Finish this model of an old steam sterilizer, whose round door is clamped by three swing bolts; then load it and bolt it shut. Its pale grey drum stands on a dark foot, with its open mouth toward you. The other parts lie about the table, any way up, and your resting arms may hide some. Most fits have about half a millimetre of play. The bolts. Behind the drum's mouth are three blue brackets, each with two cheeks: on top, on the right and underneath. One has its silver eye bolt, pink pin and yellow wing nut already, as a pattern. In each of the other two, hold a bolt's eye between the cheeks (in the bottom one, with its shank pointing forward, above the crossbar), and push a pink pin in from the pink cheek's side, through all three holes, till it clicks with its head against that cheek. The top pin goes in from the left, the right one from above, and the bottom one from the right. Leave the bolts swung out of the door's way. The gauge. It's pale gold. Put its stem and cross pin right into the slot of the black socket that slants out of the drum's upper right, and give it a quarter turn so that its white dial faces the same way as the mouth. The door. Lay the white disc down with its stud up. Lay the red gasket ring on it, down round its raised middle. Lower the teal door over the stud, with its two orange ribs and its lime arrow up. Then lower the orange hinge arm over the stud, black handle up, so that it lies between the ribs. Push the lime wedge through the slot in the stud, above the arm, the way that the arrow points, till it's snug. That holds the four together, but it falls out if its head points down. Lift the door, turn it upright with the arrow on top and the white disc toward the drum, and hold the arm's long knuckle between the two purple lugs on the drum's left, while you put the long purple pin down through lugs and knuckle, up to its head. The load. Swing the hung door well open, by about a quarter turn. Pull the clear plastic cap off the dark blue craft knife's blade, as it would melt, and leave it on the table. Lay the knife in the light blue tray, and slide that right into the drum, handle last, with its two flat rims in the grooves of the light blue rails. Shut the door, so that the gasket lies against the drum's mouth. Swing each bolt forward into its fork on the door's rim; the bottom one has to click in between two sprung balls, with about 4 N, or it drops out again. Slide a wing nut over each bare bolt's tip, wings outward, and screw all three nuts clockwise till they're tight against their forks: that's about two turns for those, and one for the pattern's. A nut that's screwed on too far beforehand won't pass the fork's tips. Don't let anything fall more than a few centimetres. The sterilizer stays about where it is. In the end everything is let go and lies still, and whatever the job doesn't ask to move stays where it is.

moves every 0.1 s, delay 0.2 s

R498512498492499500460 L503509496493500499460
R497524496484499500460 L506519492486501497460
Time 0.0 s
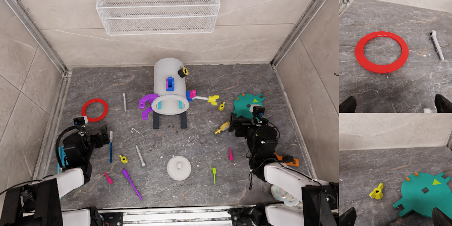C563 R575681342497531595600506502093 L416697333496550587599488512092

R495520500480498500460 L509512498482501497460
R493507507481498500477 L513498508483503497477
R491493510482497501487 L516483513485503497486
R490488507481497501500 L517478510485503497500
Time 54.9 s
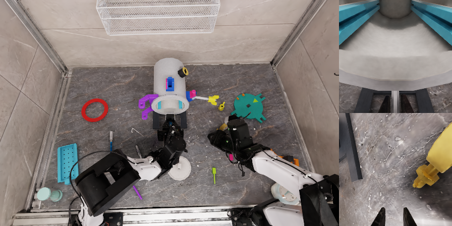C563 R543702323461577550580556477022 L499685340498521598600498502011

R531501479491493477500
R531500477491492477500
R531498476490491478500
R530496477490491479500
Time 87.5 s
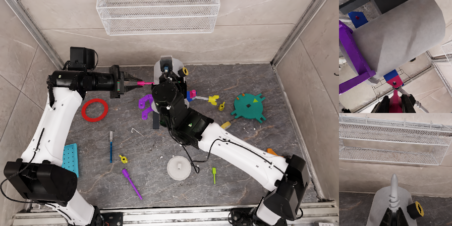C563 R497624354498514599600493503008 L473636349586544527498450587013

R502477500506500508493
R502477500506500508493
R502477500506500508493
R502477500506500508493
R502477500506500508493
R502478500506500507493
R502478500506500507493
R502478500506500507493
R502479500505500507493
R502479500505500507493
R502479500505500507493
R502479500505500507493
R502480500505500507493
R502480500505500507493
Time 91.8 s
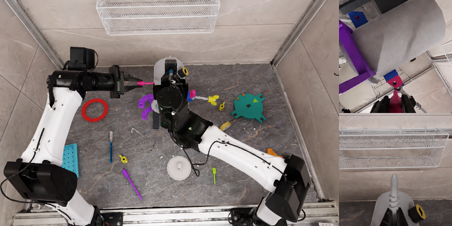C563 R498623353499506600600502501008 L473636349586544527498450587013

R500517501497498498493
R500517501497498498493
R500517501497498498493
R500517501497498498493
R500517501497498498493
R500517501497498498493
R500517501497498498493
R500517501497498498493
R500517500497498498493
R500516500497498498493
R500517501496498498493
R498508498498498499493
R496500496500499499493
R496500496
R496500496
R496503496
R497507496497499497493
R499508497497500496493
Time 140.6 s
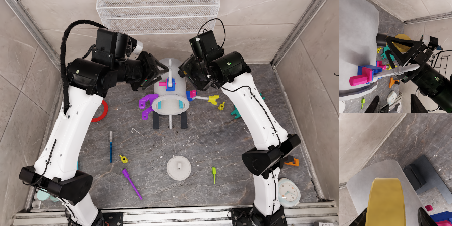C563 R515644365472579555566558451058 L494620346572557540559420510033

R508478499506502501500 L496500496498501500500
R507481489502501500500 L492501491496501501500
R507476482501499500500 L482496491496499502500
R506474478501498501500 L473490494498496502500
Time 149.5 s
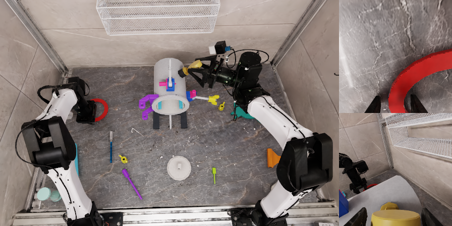C563 R518637369411508545546521587066 L408709348501600500496500600034

hold
hold
R500499500501500500471 L500499501500500501474
R500500500501500500471 L500499501500500501474
R500499499501500500485 L500499502500500501487
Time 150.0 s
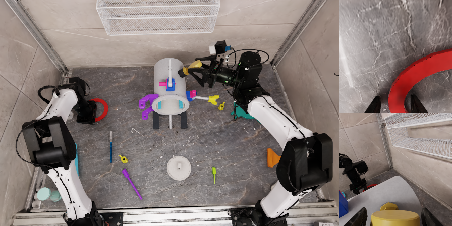C563 R518637369411508545546521586060 L408709348501600500496500600027

R500500499501499500489 L499499501500500501491
R500500499501499500489 L499499501500500500491
R500500499501499500489 L499499501500500500491
R502505503495505500490 L500494496498500500490
R504510507490510499490 L501489491496500499490
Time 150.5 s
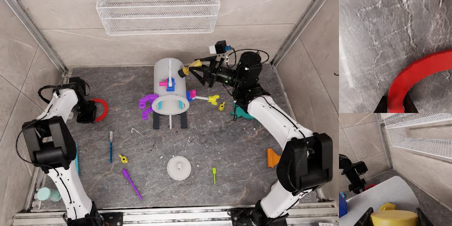C563 R518637369412508546547521586050 L408709348501600500496500600018

R505512506484515499490 L507476490498501499490
R506513506480520498490 L513465492500503500490
R506514506478522498490 L522461487502505500490
R507515505478522498490 L529454484504507500490
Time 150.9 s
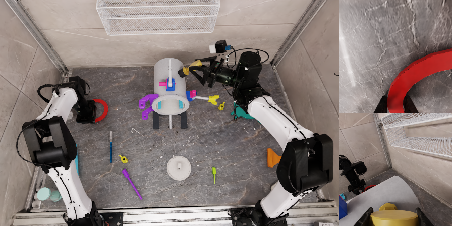C563 R518637369413510549549525583050 L409708346501600497496503600018

R507515504479521498490 L531452480505507500490
R507516503480520498490 L530458472503507500490
R508516502480520498490 L529467467501507499490
R508517502481519497490 L529473464500507499490
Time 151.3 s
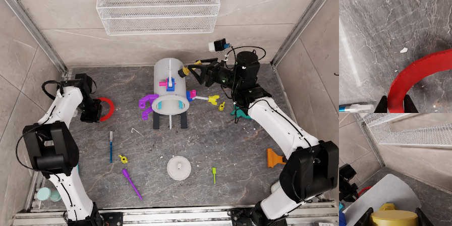C563 R519637370421519559561536570050 L418699344500600499504501600018

R508516501484516497490 L521477471500505499490
R508517500484516497490 L521477471502506500490
R508517500483516497490 L521477468502506500490
R508518499482517497490 L524477462502507499490
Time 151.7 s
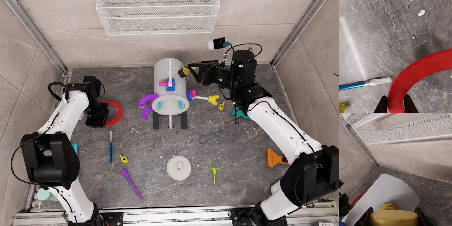C563 R519637370429527565569544557050 L428693335500600498513502599018

R508518499484515497490 L519478471503506499490
R508518498484515496490 L516480469502506499490
R509518497484515496490 L516483464501506499490
R509519496482516496490 L519484456500508499490
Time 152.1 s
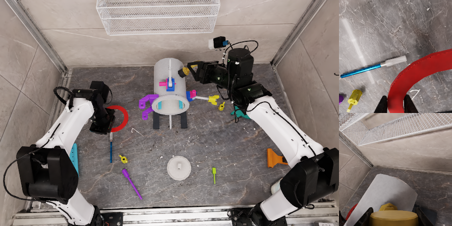C563 R519637370436534569575549545050 L435689327500600499521501598018

R509519496484513496490 L515485463501506499490
R508518496484512497490 L512485463502506499490
R508518495484512497490 L510489461502506499490
R508517494482514497490 L512491454501508499490
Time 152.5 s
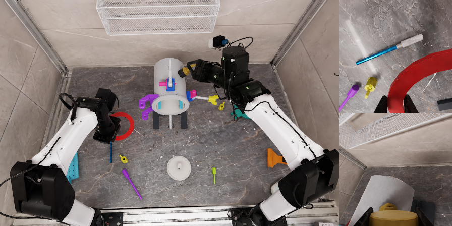C563 R519637370444541572579552531050 L442686317500600498529502596018

R508517494485512497490 L510491463501507499490
R506514495486511497490 L509492463502507499490
R504510496487510498490 L508496460501508499490
R502507496487510498490 L509499453501510499490
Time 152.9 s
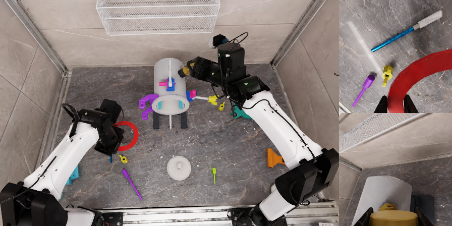C563 R519638370451548573582555518050 L446684306500600499537501593018

R501504497490509499490 L519497460501514498490
R499501498493508500490 L528496468501517497490
R499501499495505500490 L521497481501512498490
R499501499497503500490 L524499489500511498490
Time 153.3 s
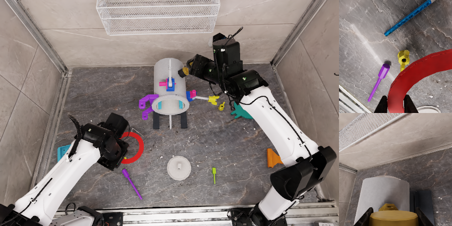C563 R519638370458555572583555507050 L452684294500600499550500587018

R499501499 L530498495500510497490
L540497499499514497490
R499500499 L533495502500510496490
L531495503502508495490
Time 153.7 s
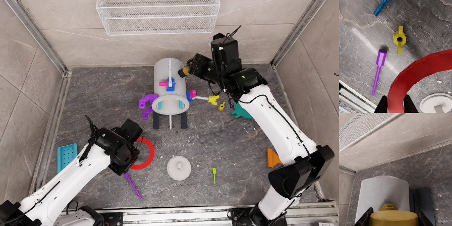C563 R519638370459557571583556503050 L461685290500600498563502578018

L531495500502508495490
L538496500502511495490
L542496501502511495490
L543501499502511495490
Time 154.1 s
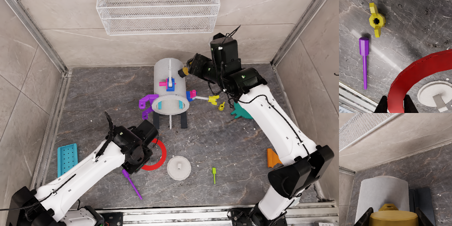C563 R519638370460558571583555502050 L471685291500600498572501570018

L544504496503511495490
L542507495503510495490
L532504498502507495490
L524505498502505496490
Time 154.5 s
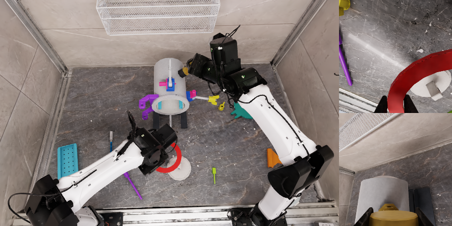C563 R519638370461558572583555502050 L484687290501600499581500559018

L518506497502504497490
L516507494501504498490
L514508495501504498490
L510507497
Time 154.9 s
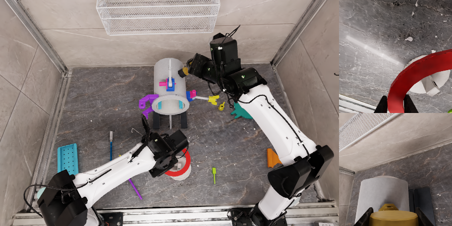C563 R519638370461558572583555502050 L492691288501600500585499553018

L508505498501501498490
L505504497501501499490
L503506496500502500490
L502506495
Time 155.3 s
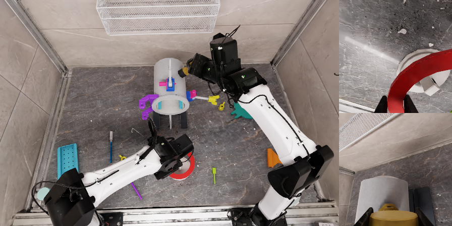C563 R519638370461558572583555502050 L495693287502600500586499550018

L502507495500502501490
L500505495
L499504496
L497501498
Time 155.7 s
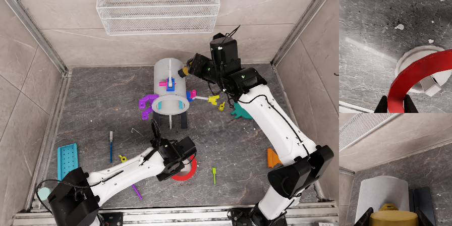C563 R519638370461558572583555502050 L497695286501600500587499548018

L497501499
L497501499
L496501499
L497500499
L497499499
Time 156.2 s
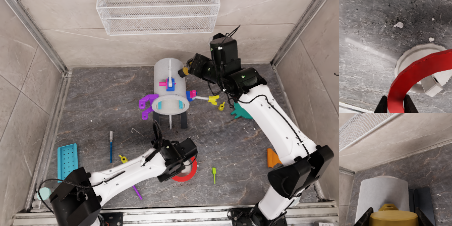C563 R519638370461558572583555502050 L497696285500600500588500548018

L499498500
L500497500
L500497501
L501496501
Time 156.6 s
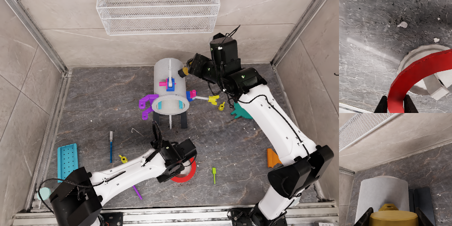C563 R519638370461558572583555502050 L496697285499600499588501548018

L501496501
L501496500
L501497501
L501498500
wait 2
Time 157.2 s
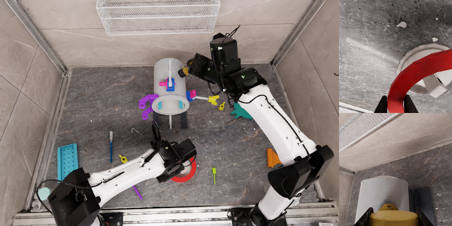C563 R519638370461558572583555502050 L497696285500600500588500548018

hold
R500501499500500500514
R500500499500500500514
R500501500500500500510
R502500501
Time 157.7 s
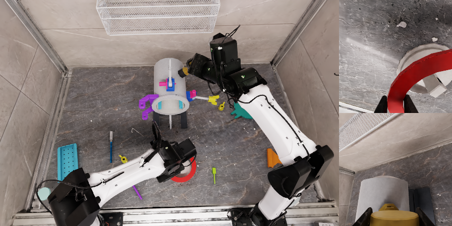C563 R519638370460558571583555502058 L497696285500600500588500548018

R504500501
R504501501
R506500497499501500500 L503505503500499499490
R507499492498501499500 L505511505501499497490
R510493484 L504519504
R514487476 L501526502500499500490
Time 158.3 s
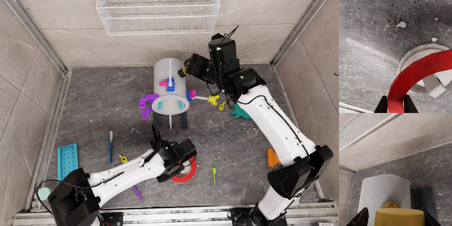C563 R518638369460558571583555502063 L497696285501600500588499548018

R515480473498500499500 L497527500498499502490
R515474473 L496526499498499503490
R514476477 L495523499498499503490
R513477480 L495518498498499503490
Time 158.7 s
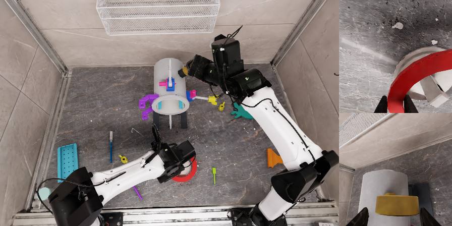C563 R520635365460559570584554501063 L498700285503600502587497548018

R513474480499500499500 L497513499498499503490
R513469479500499498500 L497511500498499503490
R519472483502498495500 L496511499498500503490
R524481487502497491500 L497510499498500503490
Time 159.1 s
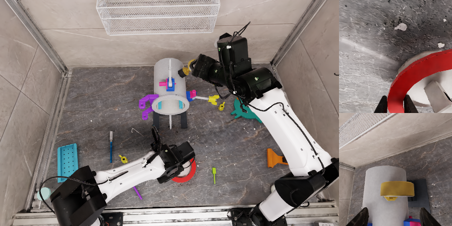C563 R523630361461561569584554500063 L497702285503600501587497549018

R533501494499497485500 L497509499
R536515500497496482500 L498506499
R533521502497495482500 L498503500
R532529504495494481500
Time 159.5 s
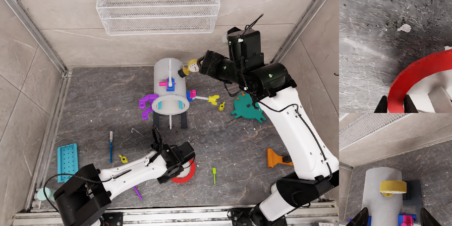C563 R529626359464562569588548502063 L497705285500600500587500549018

R531535506493493481500
R533542507491493480500
R536544506490493480500
R536542503490492480500
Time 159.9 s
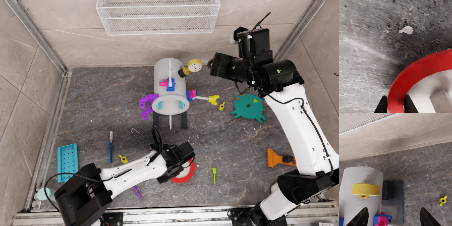C563 R539631362472569567594535504063 L496705285500600500587500550018

R537541501490491481500
R537543499488491481500
R539546497487490481500
R539547496486490482500
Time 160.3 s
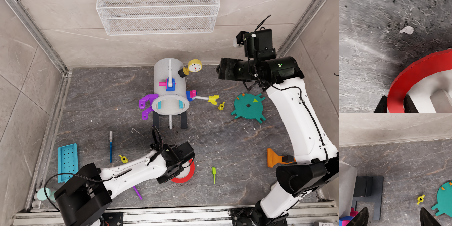C563 R550640365480576561598520508063 L496705285500600499587500550018

R528536494489492486500
R528535492488492487500
R530537489487491487500
R536541489485490486500
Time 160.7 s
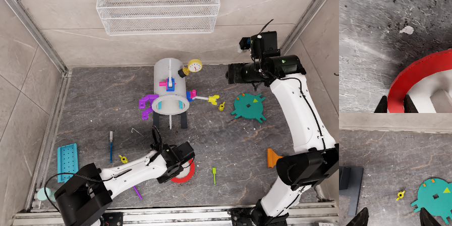C563 R561649366487583554599508513063 L496705285500600499587500550018

R529536489487492488500
R530537487486491489500
R531537484485490489500
R535540482483488489500
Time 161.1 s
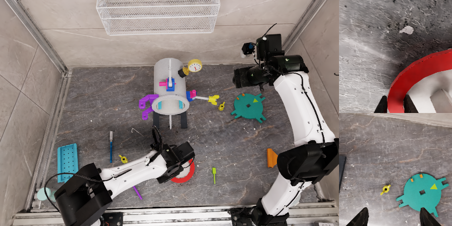C563 R570656366492588547598499519063 L496705285500600499587500549018

R527535484485491491500
R529536481484490492500
R529536478483489492500
R533539475481487492500
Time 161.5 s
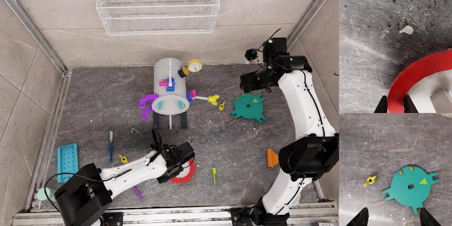C563 R579663365496592539596493526063 L496705285500600499587500549018

R525535477484490494500
R527535475483489495500
R527534473482488495500
R530536472481486495500
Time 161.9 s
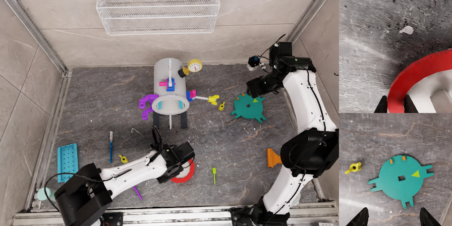C563 R588670362499595530593490534063 L496705285500600499587500549018

R534539472482486496500
R536538473483487497500
R532535475485488498500
R523537477486489499500
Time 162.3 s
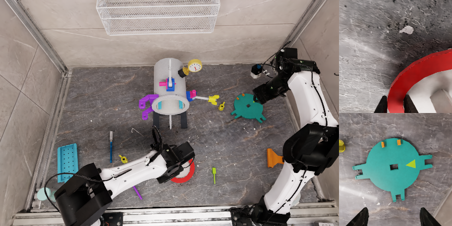C563 R598678358501598520589491544063 L496705285500600499587500549018

R513537477487490500500
R508536479488492500500
R505531483490494501500
R505526485491495501500
